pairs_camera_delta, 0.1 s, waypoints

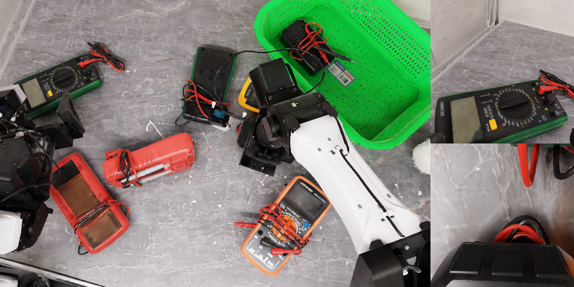R 90 -8 758, -13 12 98, 32 -94 16, 88. L -327 -75 710, -13 -84 53, 98 -18 -4, 88. Camera 750, 0 -29 -96

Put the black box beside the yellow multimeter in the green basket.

R: position x=+0 y=-1 z=+0 rotation rx=+0.3 ry=+0.4 rz=-0.3 grip=+1 | L: position x=+0 y=+0 z=+0
